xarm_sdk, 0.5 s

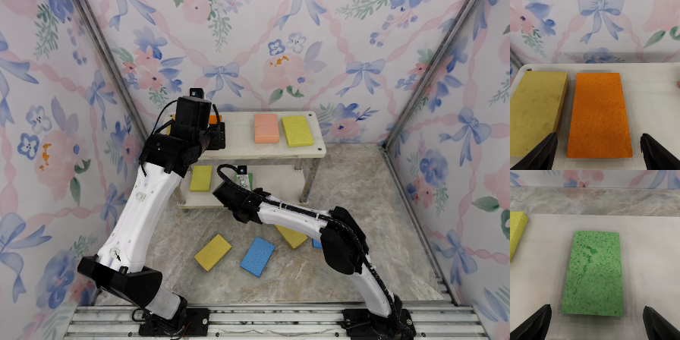R 391 108 118, 77 2 -64, 3 -100 1, 85. L 409 208 402, 85 2 -52, 1 -100 -1, 79. Camera -113 69 872, 63 0 -78, 0 -100 0
right.set_servo_cartesian([391.0, 108.0, 118.2, 179.3, -50.4, 2.4])
right.set_gripper_position(790)
left.set_servo_cartesian([408.9, 208.4, 402.0, -179.3, -58.6, 0.2])
left.set_gripper_position(735)

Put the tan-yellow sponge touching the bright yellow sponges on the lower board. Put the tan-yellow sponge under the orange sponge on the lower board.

right.set_servo_cartesian([310.7, 19.8, 130.9, 184.2, -55.8, 20.1])
right.set_gripper_position(847)
left.set_servo_cartesian([273.5, 205.8, 322.0, -179.8, -54.5, -16.5])
left.set_gripper_position(850)
